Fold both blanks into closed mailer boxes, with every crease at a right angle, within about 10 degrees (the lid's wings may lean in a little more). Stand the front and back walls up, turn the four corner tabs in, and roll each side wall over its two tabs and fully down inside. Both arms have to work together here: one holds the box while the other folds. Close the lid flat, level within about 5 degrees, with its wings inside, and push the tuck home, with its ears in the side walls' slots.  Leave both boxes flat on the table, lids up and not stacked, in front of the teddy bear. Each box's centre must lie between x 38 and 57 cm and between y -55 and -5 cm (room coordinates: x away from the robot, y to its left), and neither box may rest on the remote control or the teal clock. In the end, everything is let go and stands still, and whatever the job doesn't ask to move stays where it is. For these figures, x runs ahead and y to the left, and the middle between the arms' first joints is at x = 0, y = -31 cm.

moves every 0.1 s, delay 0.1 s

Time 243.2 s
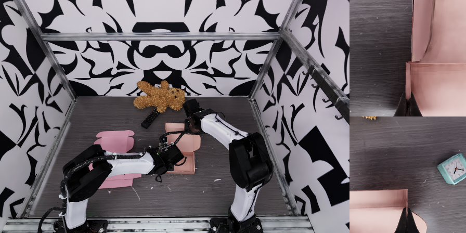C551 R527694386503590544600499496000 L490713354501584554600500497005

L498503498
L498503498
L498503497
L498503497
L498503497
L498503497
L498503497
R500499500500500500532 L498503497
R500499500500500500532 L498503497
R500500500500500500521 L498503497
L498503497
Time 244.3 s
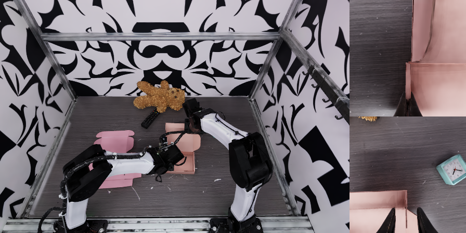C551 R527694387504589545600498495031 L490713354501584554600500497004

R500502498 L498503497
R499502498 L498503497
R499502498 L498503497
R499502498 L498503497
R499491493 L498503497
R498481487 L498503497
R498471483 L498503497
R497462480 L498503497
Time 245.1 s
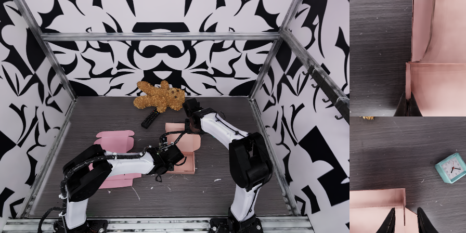C551 R527693385505590542600497494031 L490713354501584554600500497004

R498466484 L498503497
R499476488 L498503498
R505491487500496507521 L498503498
R509498485499492513521 L498503497
R510500481499489519511 L498503497
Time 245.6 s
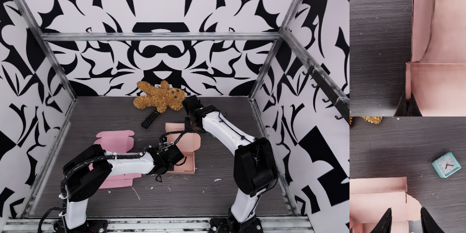C551 R529687380499591542600503496052 L490713354501584554600500497004

R511498484501487522500 L498503497
R504498486502485524500 L498503497
R500499486503482525500 L498503497
R498498485503481526500 L498503497
R498497485504481526500 L498503497
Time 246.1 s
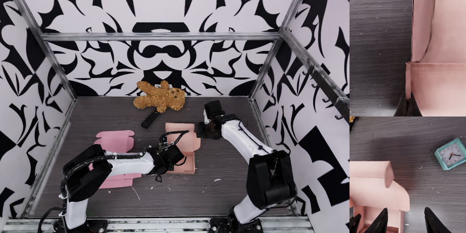C551 R537689375476589539597524503052 L490713354501584554600500497004

R492499487505481527500 L498503497
R486502488505480527500 L498503497
R480506490505480527500 L498503497
R478508491505480527500 L498503497
R481507493504484521500 L498503497
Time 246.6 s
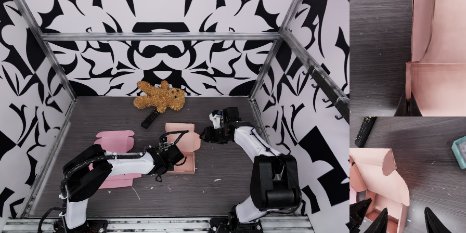C551 R537692373448578534585549517052 L490713354501584554600500497004

R484503493503488515500 L498503497
R487501497504492511500 L498503497
R490506501504494508500 L498503497
R492514502502495507500 L498503497
R493518502501495506500 L498503497
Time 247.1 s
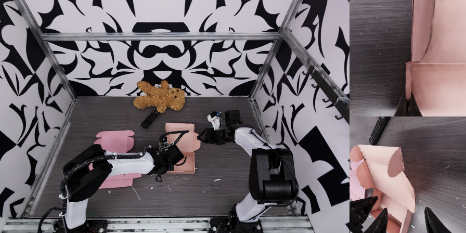C551 R535695374439573532579556523052 L490713354501584554600500497004

R494518502501495505500 L498503497
R494516503502496505500 L498503497
R494510500502496505500 L498503497
R494505497502496505500 L498503497
R494501495502496505500 L498503497
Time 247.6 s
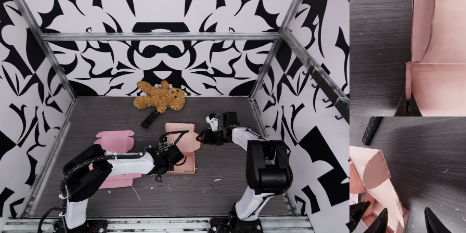C551 R535701377439572532579556524052 L490713354501584554600500497004

R494501493501496505500 L498503497
R487501492500496505500 L498503497
R481501491500496505500 L498503497
R476501491500496505500 L498503497
R474501491499496505500 L498503498
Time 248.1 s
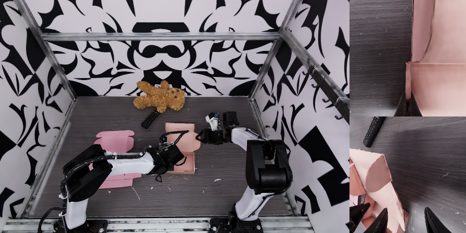C551 R532701377438571533579557525052 L490713354501584554600500497004

R479500493500497504500 L498503497
R487500494500498503500 L498503497
R493501494500499503500 L498503497
R493501493499501499500 L498503497
R491500492499502495500 L498503497
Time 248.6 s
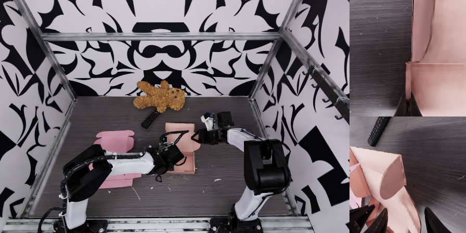C551 R528701377438571533578557525052 L490713354501584554600500497004

R490499491499504492500 L498503497
R491495492500505490500 L498503497
R495493493500504493500 L498503497
R499494494500502496500 L498503497
R500495495500503494484 L498503497
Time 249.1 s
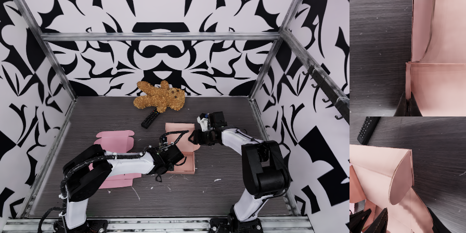C551 R526702376448578534586548520052 L490713354501584554600500497004

R499493495501505491484 L498503497
R497490496501506489491 L498503497
R497487497502506488500 L498503497
R499486499502507487500 L498503497
R501488498501508486500 L498503497
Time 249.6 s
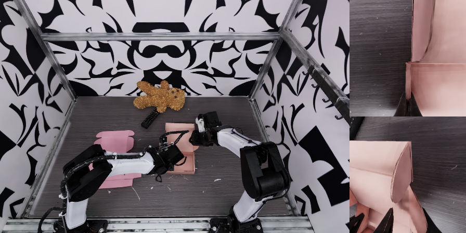C551 R525702375466586537594532513036 L490713354501584554600500497004

R502491497501509485500 L498503497
R504493498500509485500 L498503497
R505495498500510484500 L498503497
R505497498500510484500 L498503497
R505502497498510483500 L498503498
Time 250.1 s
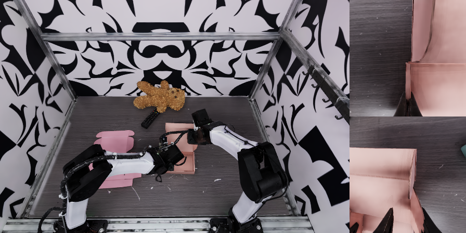C551 R525699376484590541599515504036 L490713354501584554600500497004

R506506496497510483500 L498503497
R507505496497508487500 L498503497
R507504495498505492500 L498503497
R506502494499503496500 L498503497
R503501495 L498503497
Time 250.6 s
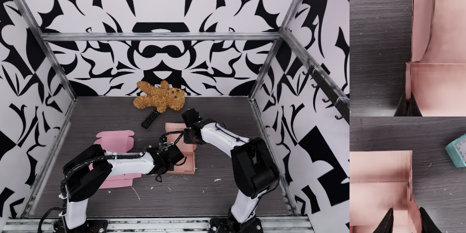C551 R526700376501591540600501496036 L490713354501584554600500497004

R501501496 L498503497
R500502495 L498503497
R499502495 L498503497
R499502495 L498503497
R499502495 L498503497
R499502495 L498503497
R499502495 L498503497
R499502495 L498503497
R500502495 L498503498
R500502496 L498503497
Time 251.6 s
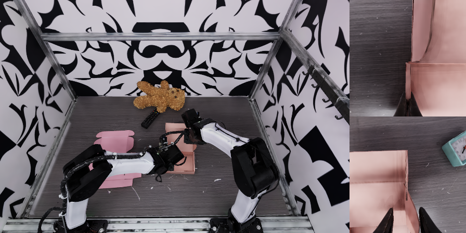C551 R526700376502591541600500495036 L490713354501584554600500497005

R501502496 L498503497
R501501497 L498503498
R500501497 L498503497
R500501497 L498503497
R500501497 L498503497
R500501497 L498503497
R500501497 L498503497
R501501498 L498503498
R501501498 L498503497
R501501498 L498503497
R501501498 L498503498
R500501497499501498484 L498503498
R499500498499502495484 L498503497
R499499499500503493491 L498503497
R499498502501504491500 L498503497
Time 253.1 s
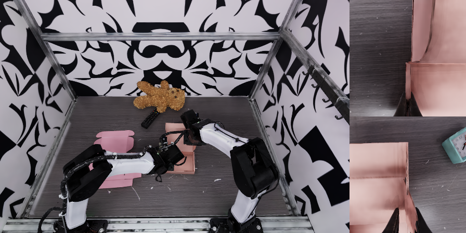C551 R526701374506592539600496495021 L490713354501584554600500497005

R500498505501504493479 L498503497
R501498505501504495479 L498503497
R502498505501503497494 L498503497
R502498505 L498503497
R502498505 L498503497
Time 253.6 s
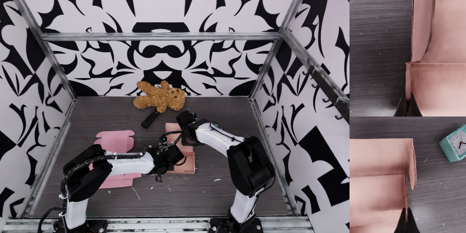C551 R525701374510591539599492493001 L490713354501584553600500497005

R502498505 L498503498
R502498505 L498503498
R502498505 L498502498
R502498504 L498503497499500501527
R502498504 L498503497499500501527
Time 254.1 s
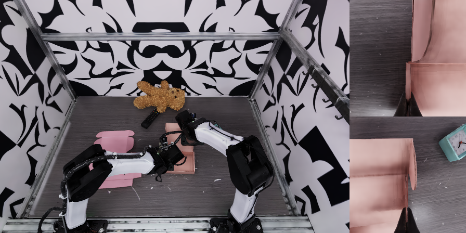C551 R525701374512592538599490492001 L490714353501585553600501497011

R501498504 L498501498499500501519
R499499503 L502493501
R498500502 L504489503503500497500
R498500502 L505488503504500497500
R498500502 L505488503504500497500
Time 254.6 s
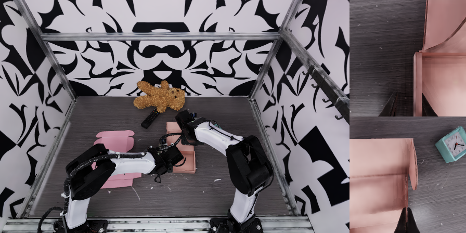C551 R526700375514591539599489491001 L488717352498587549600504497030

R499500502 L505488503504500497500
R499500502 L505478500504500497500
R498500501 L504468497504500497500
R498500501 L505458494504500497500
R498500501 L506448494505500496500
R501498504506498501499 L506439490505500496500
R502495506512498500499 L505434488505499495500
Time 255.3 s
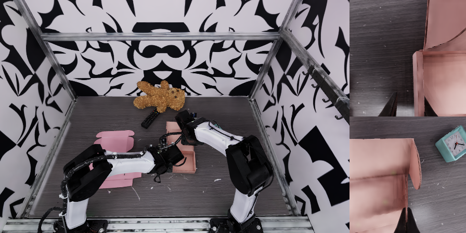C551 R526700375513591540599490490001 L488712350497588548600505496030

R506494509516497500499 L502443497507507494516
R510492511519497499499 L499454505508514493516
R512491516521497498499 L496465511509521493508
R513491519522497497499 L498471516509525493500
R515490523523498497499 L504470519510528491500
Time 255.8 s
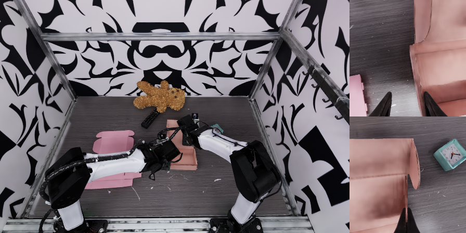C551 R527699378511580559599494490001 L486702351510587549598500479045

R516489524523498497499 L510467520511530489500
R519489526523498497499 L508468519512530490500
R521488526524499497499 L507469518512531490500
R518486526524498498499 L512467519513532488500
R513484526525497499499 L517462521514532485500
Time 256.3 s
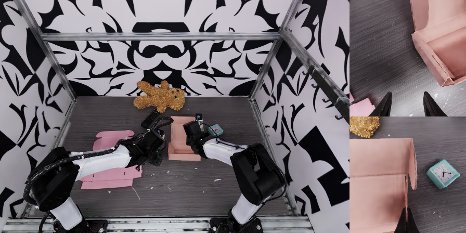C551 R534700385513564575599493489001 L482702357530586543586495450045

R510483526526496500499 L519460522516532484500
R509484526526496501499 L519461521516533484500
R508485523526496501499 L519462520516533484500
R507483521526496501499 L519465520516533485500
R506482517527496501499 L520467521516533485500
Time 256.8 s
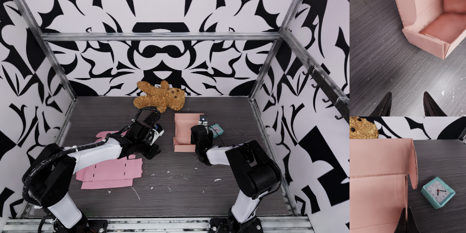C551 R538700392512544589599495489001 L481700364552579532565489425045

R505483513527496501499 L521468522516533485500
R503484508521496501499 L521465523517534485500
R501485504514497500499 L520463522517534485500
R500487502509497500499 L518465520516534485500
R500488501507497500499 L515469516515534486500
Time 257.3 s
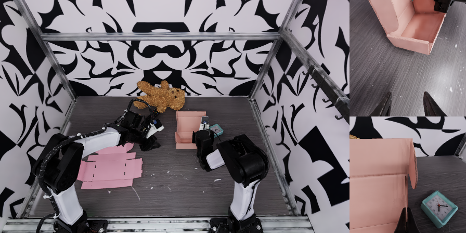C551 R539698395511530595599497489001 L483698373569570517534489407045

R500490500506497501499 L513472513514533487500
R500491500505497501499 L511473511513533487500
R500492500505497501529 L511473505511525489500
R500492500505497500529 L510474498509518491500
R500492499504497500520 L510476493507511493500
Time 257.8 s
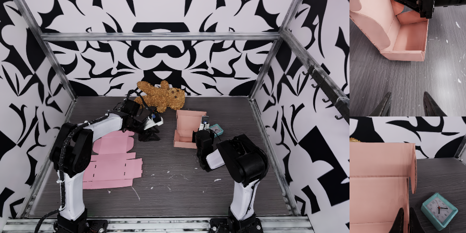C551 R539697395511528595599497489028 L483697378576565502509492401045

R500494499504497500500 L511476496507507494500
R500494499504497500500 L511476500507505494500
R500494499504497500500 L511475502507504494500
R500494499503497500500 L511475502507504494500
R500495499503497500500 L511475503507504494500
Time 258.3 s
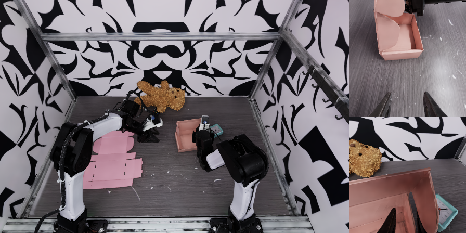C551 R539697396511528595599498489030 L483698376576564499505492400045

R500495499503497500500 L511475503508504493500
R500492486503497500500 L511475503508504493500
R500489474503497500500 L511476503507503494500
R500484463504497500500 L511476503507503494500
R498474462506497501500 L511476503507503494500
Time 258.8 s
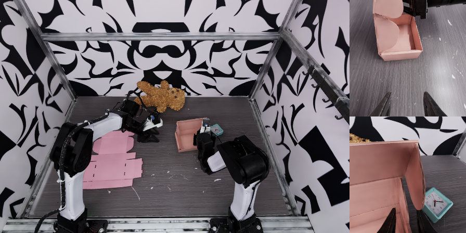C551 R541698388512530595599495489030 L483697376577564499505492400045

R495475475507497502500 L511476503507503494500
R497482487506498502500 L511476503507503494500
R500484496501491499525 L511476503507503494500
R502480497498483496525 L509477505507503494500
R502474497496476494514 L508479504507502495500
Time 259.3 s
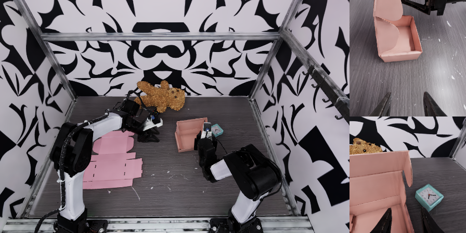C551 R541692384508529596600495493054 L484696377578562499504493400045

R500475497494471492500 L506483503506502497500
R494483496491467490500 L504487501504501498500
R489485496490465490500 L504487500504501498500
R484482497491464490500 L504488500504501498500
R480480497492463491500 L504488500504501498500
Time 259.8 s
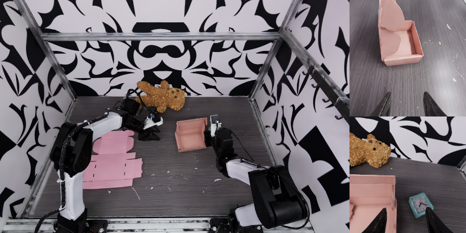C551 R547683385488538592597487518055 L485695378579561499503495400045

R477481496492463491500 L504488500504501498500
R476481495492463491500 L503488499503501498500
R476481494492464491500 L503488499503501498500
R476481493492464492500 L503489499503501499500
R478485493491465492500 L503489499503501499500
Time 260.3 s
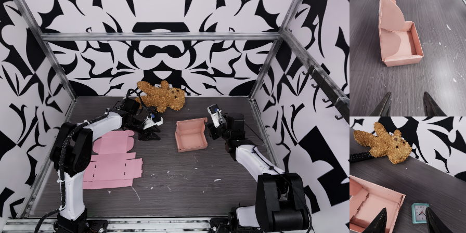C551 R543673388463549579583480552055 L485694378579561499503495400045

R479490491490465492500 L503489500503501499500
R480492491490465492500 L503489499503501499500
R481492491490466493500 L503489499503501499500
R482498494490466494500 L503490499503501499500
R483504496489466495500 L503490499503501499500
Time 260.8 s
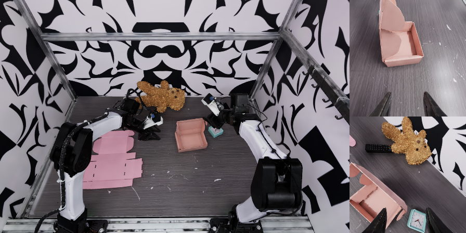C551 R539668392448563557558478578055 L485694378579561499503495400045

R484508498489467495500 L503489499503501499500
R484509498489467495500 L503490499503501499500
R487505490492475499500 L503490499503501499500
R487503489492476500500 L503490499503500499500
R486502487492478501500 L503489499503501499500
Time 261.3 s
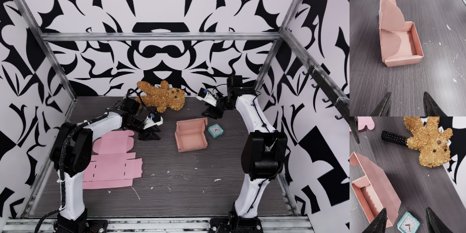C551 R537671397443575533531483593055 L485694378579561499503495400045

R485499495493478501500 L503489499503501499500
R487502490493483503500 L503490499503500499500
R487502487492484504500 L502490499503500499500
R486501487493485504500 L502490499503500499500
R485499492494484503500 L502490499
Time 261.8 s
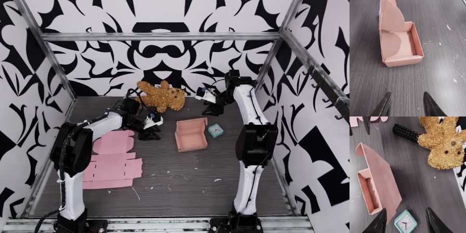C551 R537671400443580520515486598055 L485694378579561500503496400045

R485501492493484503500 L502490499
R486502490492485503500 L502490499
R489503486492489504500 L502490499
R491503481491492504500 L502490498
R492502480492495504500 L502490498
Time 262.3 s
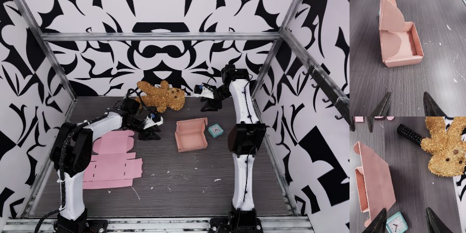C551 R535671403443581512503488599055 L485694378580561500503496400045

R492499485494496505500 L501492499
R492500488495496505500 L500496499
R491499489496496505500 L500499499
R491500490496496505500 L500499499
R491501489495496505500
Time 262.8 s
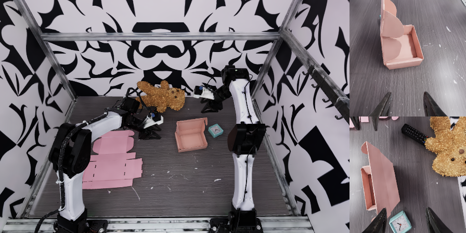C551 R535671402443582511502488599055 L486692378580560501502498400045

R491501489495497505500
R491501489495497505500
R492501489495497505500
R492501489495497505500 L500499498
R492501489495496505500 L499499498
R492501489495497505500
R492501489495497505500
R492501489495497505500 L499502499
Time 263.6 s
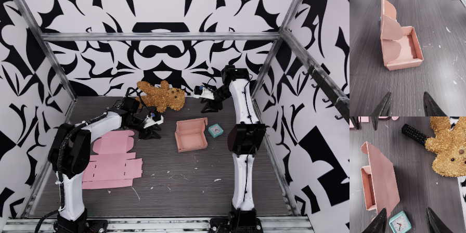C551 R535671402443582511502488599055 L486691378580560501502499400045

R492501489495497505500 L499502499
R492501489495496505500 L499502500
R492501489495497505500 L499502500
R492501489495497505500
R492501489495497505500 L499502500
R492501489495497505500
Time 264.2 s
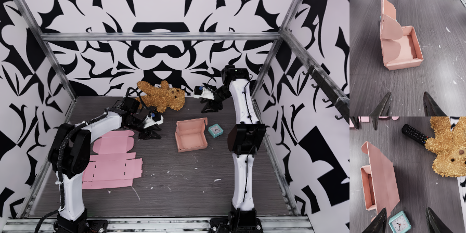C551 R535671402443582511501488599055 L486691378580560501502499400045

R492501489495497505500
R492501489494498505500
R492501489494498505500
R492498482500494505500
R493495475506491506500
R493491472514488506500
R493477482526487508500
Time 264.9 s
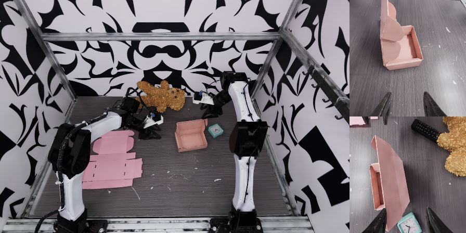C551 R535677393443582502497495600055 L486691378580560501502499400045

R493478489531486509500
R492487491531485509500
R493492497523489508500
R495489504517493507500
R490490510513496507500
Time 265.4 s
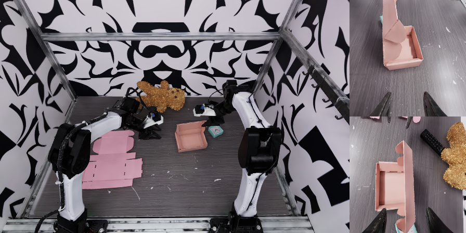C551 R534677387440579513484472594055 L486691378580560501502498400045

R485496507509497507500
R480502504506497507500
R478504504505498506500
R474505504504498506500
R474507504503499506500
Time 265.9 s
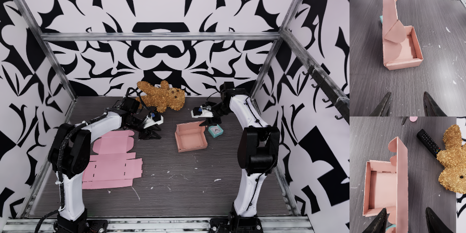C551 R529681390439577517482466592055 L486691378580560501502498400045

R482503504503499506500
R489500503502500505500
R494497502502500505460
R495498500501499505460
R495498498500499505464
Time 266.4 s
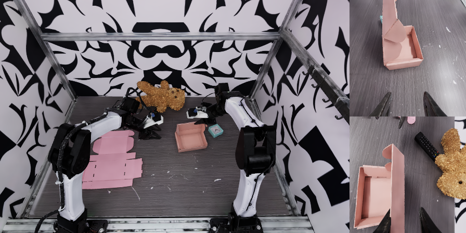C551 R527682391438576519483464592016 L486691378580560501502499400045

R495498497500499504484
R495498497500499504500
R495499496499499504500
R495499496499499504500
R495499496499499504500
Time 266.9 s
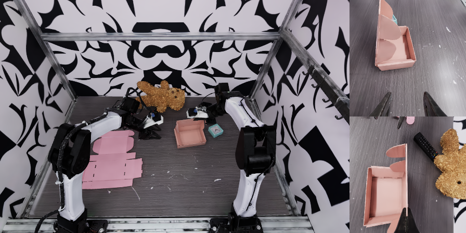C551 R526682392438576519483463591001 L486691378580560501502499400045

R495499496499499504499
R495499496499499504499
R495499497499499504499
R495497498500499504499
R497498492508499505499
R499501485515499505499
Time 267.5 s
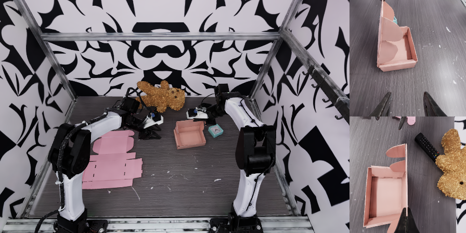C551 R526683391437575519484463591001 L486691378580560501502498400045

R500501480522499506499
R501493487528499507499
R500487497534499508499
R500487500535499508499
R502489502535499507499
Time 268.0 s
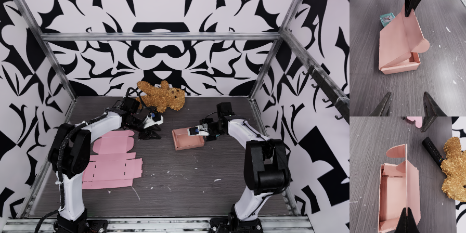C551 R526692377433567532485445582001 L486691378580560501502498400045

R503490503535499507499
R503489504536499507499 L507506499500499497500
R503489503537500507499 L514511499500497495500
R503489504537500507499 L520514500501495492500
R503487505538500507499 L526510503503494490500
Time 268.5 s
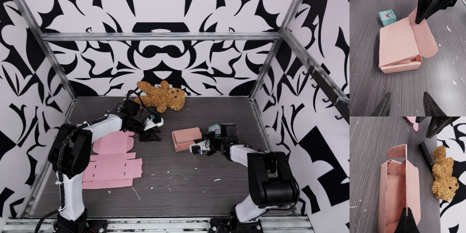C551 R527700371429551549489423563001 L487696376581559501505495400045

R503487508539500507499 L528507507505493488500
R503490507538500506499 L528505510506493488500
R503489507537500505499 L526504512506493488500
R503482509536500505499 L524505513506493489500
R503478510534501505499 L520508512505494491500
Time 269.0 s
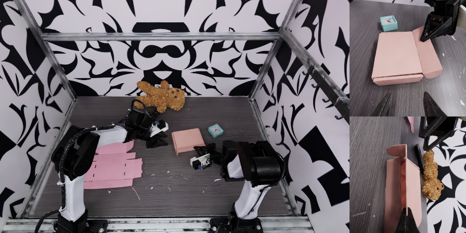C551 R527708368426531560494408539001 L495700375586550509512496401045

R504473510529501504499 L515507510504495494500
R504470509523501503499 L513505509504496495500
R504473508518501502499 L512504508504497495500
R503482506512502502499 L512507507503497495500
R503487505509502502499 L511511505502497495500
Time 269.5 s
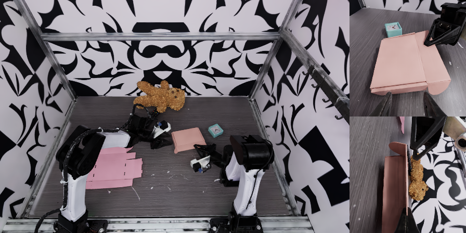C551 R527704370425518564496402522001 L499702376588545513516497401045

R503491504507502502499 L511511504502497496500
R503493503506502502499 L511509504503497496500
R503494503505502501499 L509505505503498497500
R503496502505502501499 L507503505503499497500
R503497502504502501499 L505503505503499498500
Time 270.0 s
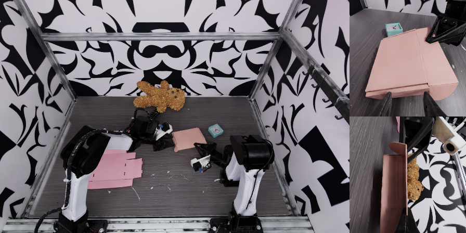C551 R528702370425515565496402518001 L501704376589542515519496402045

R502499501503501501499 L504504505503499498500
R502499501503501501499 L503505504
R502499501503501501499 L503506504
L503506503
L503506503
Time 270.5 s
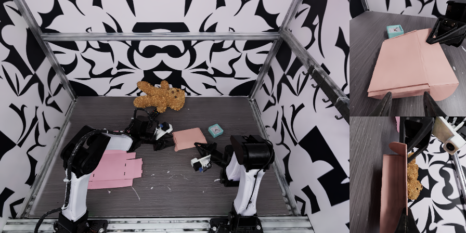C551 R528701371425514565496402518001 L501703376590541516519497402045

L503506503
L503506503
L503506503
L503505503
L502503502
L502499501
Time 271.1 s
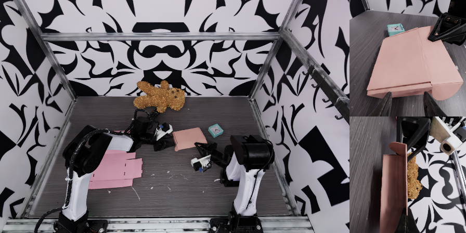C551 R528702371426515565496402517001 L502705377590541517520498402045

L502497501
L501498501
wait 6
R500500500494500499499 L500498500
R500501499487501497499 L499496499501501499500
R501503498479501496500 L498495498
